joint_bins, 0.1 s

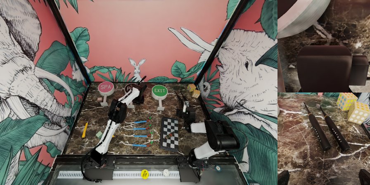R joints 2 90 22 40 13 -4, 376 -336 70, 85 -22 -47, -16 -97 18, 97. L joints -29 147 132 -66 -6 -27, 472 57 29, 19 1 -98, -3 -100 -2, 43. Camera -118 60 892, 64 -1 -77, 0 -100 1

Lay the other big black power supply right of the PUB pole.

128 128 128 128 128 128 255 128 129 129 127 127 128 0
